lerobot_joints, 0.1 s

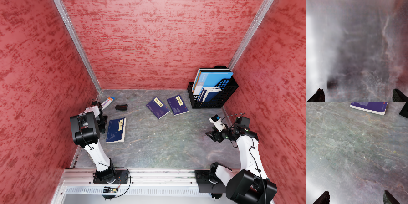R joints -27 60 44 -53 -36 -55, 234 -314 157, 54 39 -75, 57 -82 -1, 59. L joints 20 111 70 -47 -4 -74, 326 432 21, 1 9 -100, 100 6 2, 78. Camera -119 62 883, 63 -1 -78, 0 -100 1
{"right_j1.pos": -27.4, "right_j2.pos": 59.8, "right_j3.pos": 44.0, "right_j4.pos": -52.8, "right_j5.pos": -36.2, "right_j6.pos": -54.9, "right_grip.pos": 66, "left_j1.pos": 20.0, "left_j2.pos": 110.9, "left_j3.pos": 70.2, "left_j4.pos": -46.6, "left_j5.pos": -4.0, "left_j6.pos": -74.4, "left_grip.pos": 87}

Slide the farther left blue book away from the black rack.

{"right_j1.pos": -27.4, "right_j2.pos": 59.8, "right_j3.pos": 44.0, "right_j4.pos": -52.8, "right_j5.pos": -36.2, "right_j6.pos": -54.9, "right_grip.pos": 67, "left_j1.pos": 18.5, "left_j2.pos": 112.5, "left_j3.pos": 69.9, "left_j4.pos": -46.6, "left_j5.pos": -3.8, "left_j6.pos": -76.0, "left_grip.pos": 88}
